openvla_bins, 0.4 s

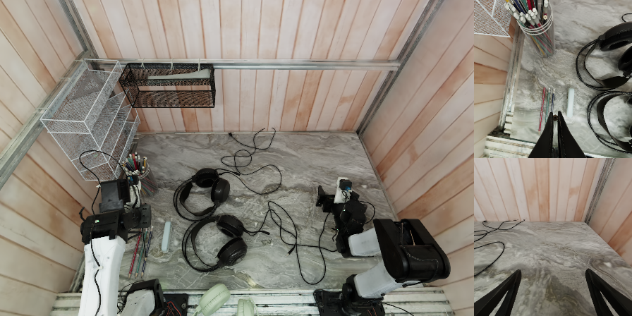R 363 116 918, 5 -63 77, 100 2 -5, 94. L -304 174 756, -11 13 98, 99 -4 12, 7. Camera 889, 0 -62 -79

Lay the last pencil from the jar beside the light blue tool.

128 128 128 128 128 128 255 126 155 153 108 139 128 6
